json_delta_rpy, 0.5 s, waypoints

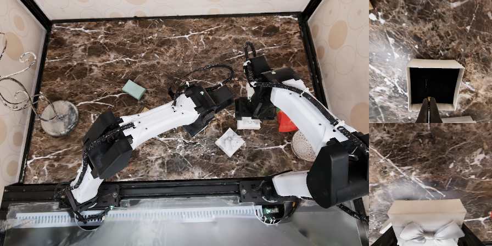R 245 -246 92, -1 0 -100, -5 -100 0, 75. L 233 -61 57, 10 4 -99, 62 -78 3, 2. Camera 4 -27 811, 30 0 -95, -3 -100 -1

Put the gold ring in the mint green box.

{"right": {"position": {"x": -0.2, "y": -0.1, "z": -0.1}, "rotation": {"roll": 0.0, "pitch": 0.1, "yaw": 0.0}, "grip": 0.76}, "left": {"position": {"x": 4.2, "y": 12.3, "z": -7.1}, "rotation": {"roll": -1.1, "pitch": 5.3, "yaw": 1.5}, "grip": 0.00}}
